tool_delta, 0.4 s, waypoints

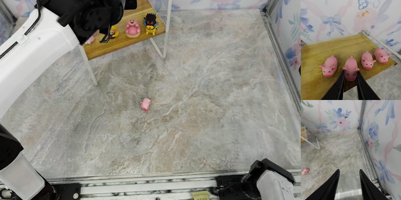R 371 407 276, 7 62 78, 99 4 -12, 45. L -86 345 489, -4 39 92, 100 -1 5, 28. Camera 701, 0 89 45, 100 0 0

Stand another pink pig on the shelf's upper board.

R509511497496508496501 L497500509499501502496
